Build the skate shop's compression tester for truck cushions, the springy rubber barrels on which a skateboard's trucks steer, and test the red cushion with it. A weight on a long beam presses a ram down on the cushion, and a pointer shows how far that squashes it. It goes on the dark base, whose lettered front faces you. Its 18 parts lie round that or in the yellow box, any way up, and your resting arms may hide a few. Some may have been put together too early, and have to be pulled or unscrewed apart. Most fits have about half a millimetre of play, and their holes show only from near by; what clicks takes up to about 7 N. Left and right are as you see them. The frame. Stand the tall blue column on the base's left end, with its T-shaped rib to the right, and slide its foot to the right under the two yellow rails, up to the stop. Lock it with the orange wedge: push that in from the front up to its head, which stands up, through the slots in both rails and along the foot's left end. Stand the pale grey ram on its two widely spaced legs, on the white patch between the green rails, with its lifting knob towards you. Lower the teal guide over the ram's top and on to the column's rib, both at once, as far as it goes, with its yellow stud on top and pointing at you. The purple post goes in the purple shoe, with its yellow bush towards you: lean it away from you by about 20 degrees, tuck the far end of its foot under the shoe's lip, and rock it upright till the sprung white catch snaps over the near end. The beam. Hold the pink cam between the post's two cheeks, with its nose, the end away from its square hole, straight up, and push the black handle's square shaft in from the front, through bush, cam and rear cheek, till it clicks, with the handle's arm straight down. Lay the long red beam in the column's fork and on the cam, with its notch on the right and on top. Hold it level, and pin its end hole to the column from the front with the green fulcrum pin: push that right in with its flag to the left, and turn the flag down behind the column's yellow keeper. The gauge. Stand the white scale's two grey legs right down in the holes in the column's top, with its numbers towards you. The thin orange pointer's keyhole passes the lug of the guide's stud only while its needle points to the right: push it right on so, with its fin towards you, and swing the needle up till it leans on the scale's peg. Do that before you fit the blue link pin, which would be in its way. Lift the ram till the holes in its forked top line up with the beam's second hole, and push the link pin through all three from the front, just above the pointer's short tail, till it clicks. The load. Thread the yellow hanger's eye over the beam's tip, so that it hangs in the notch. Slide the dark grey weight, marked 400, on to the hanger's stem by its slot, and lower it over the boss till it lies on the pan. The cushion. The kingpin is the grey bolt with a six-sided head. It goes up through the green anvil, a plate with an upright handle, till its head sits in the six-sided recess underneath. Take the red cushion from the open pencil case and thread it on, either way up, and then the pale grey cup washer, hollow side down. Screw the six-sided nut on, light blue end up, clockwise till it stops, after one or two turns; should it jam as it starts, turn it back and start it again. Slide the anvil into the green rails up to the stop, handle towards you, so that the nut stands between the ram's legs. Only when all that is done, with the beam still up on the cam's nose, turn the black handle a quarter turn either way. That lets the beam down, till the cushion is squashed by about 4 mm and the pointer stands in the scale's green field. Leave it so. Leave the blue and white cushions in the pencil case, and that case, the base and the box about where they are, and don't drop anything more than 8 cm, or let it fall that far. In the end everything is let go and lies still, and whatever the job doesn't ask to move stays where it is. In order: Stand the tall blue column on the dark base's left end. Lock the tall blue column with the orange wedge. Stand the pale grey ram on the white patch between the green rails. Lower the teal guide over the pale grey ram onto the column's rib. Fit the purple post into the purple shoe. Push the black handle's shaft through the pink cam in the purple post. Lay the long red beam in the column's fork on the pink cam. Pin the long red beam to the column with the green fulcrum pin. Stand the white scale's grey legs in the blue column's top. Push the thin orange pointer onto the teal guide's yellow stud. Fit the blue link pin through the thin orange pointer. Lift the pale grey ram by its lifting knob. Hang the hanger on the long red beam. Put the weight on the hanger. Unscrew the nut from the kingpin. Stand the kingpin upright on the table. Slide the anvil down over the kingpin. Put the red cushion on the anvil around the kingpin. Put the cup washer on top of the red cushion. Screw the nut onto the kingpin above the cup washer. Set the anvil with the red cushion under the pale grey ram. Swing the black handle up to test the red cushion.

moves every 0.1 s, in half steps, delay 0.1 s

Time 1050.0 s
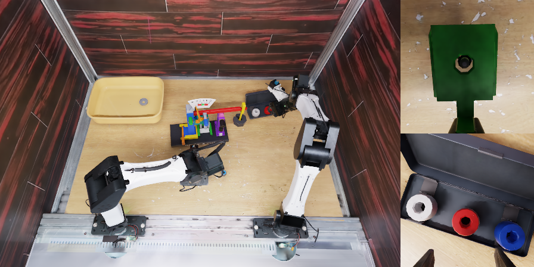C562 R583733405477587544589500546056 L490733323500597525600501497014

L503516503
L501516501
L501518501
L500516503
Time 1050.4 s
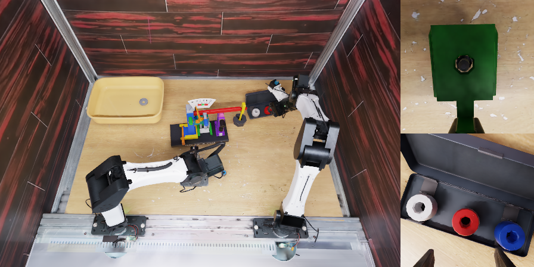C562 R583733405477587544589500546056 L490735323500597525600501497014

L500518503
L500518503
L500516503
L500516503
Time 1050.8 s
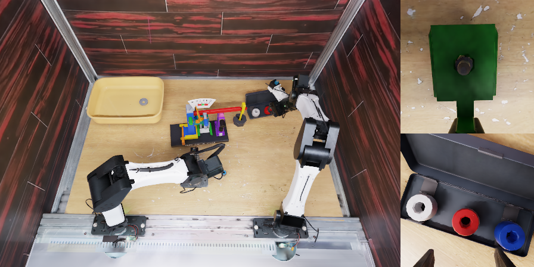C562 R583733405477587544589500546056 L490738323500597525600501497014

L503518503
L500516503
L500518503
L500518503
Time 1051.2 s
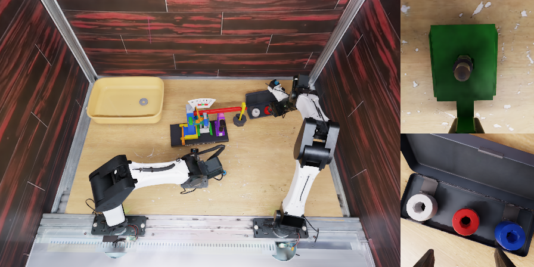C562 R583733405477587544589500546056 L490740323500597525600501496014

L501516501
L501518501
L500518503
L500516503
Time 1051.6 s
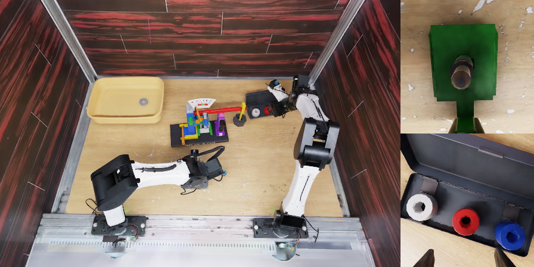C562 R583733405477587544589500546056 L490743323500597525600501496014

L500516503
L501518501
L500516503
L500512503
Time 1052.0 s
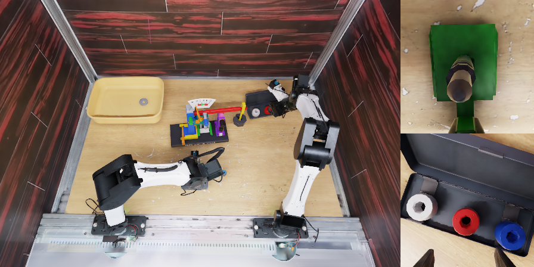C562 R583733405477587544589500546056 L490746323500597525600501496014

L500506503
L499504501
L499504501
L499504501
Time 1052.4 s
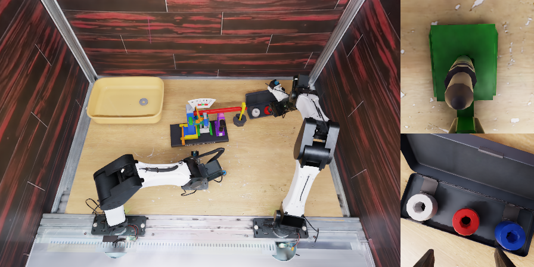C562 R583733405477587544589500546056 L491746323501597525600500496014

L497504500
L497504500
L497504500
L497504500
L497504500
L496504498
L499502501
L500500503
L499500501500500500515
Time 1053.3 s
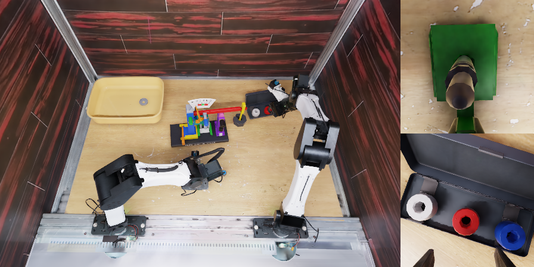C562 R583733405477587544589500546056 L491746323501597526600500496014

L499500501500500500515
L499500501500500500511
L500496503
L501496501
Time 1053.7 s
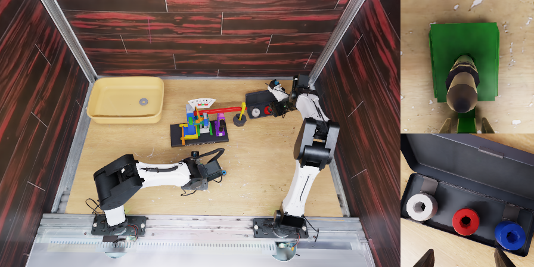C562 R583733405477587544589500546056 L491747323501597526600500495028

L501496501
L501496501
L501496501
L501496501
L501496501
L503496503
L504496502
L504496502
L504496502
L503496500
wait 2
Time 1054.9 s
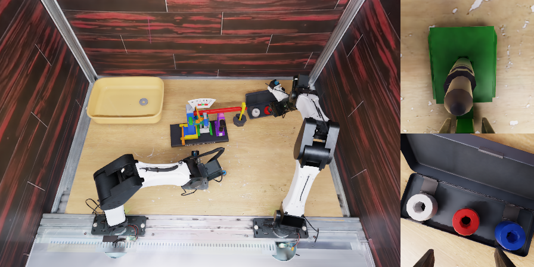C562 R583733405477587544589500546056 L491747324502597526600500495029

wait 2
R495518510
R494534517
R491544522501500499500
R496530520
R493518522
R492510524506500497500
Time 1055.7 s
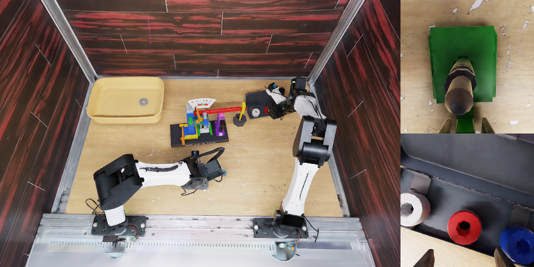C562 R583739406476587542589501546056 L491746324501597526600500495029

R492512524506500497500
R492514524
R495510524504502496500
R495506524506502497500
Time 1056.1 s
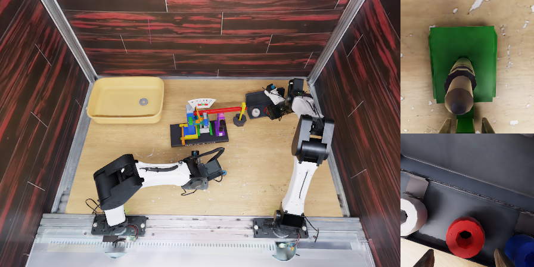C562 R582743408476587542588502547056 L491746324501597526600500495029

R496504525507502496500
R496500525507502496500
R498496524507502496500
R499494520506502497500
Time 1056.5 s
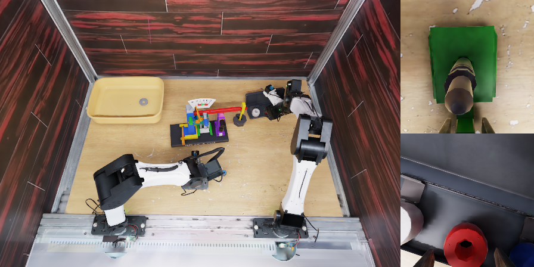C562 R581745409476587542588501547056 L491746324501597526600500495029

R499490517506502497500
R499490517504502496500
R499490517504502496500
R499490517504502496500
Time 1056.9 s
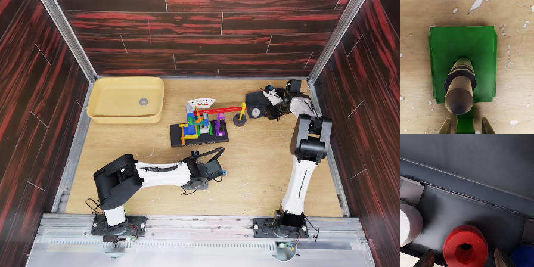C562 R581745409476587543589501546056 L491746324501597526600500495029

R499490514
R501492510
R503494506
R503498503
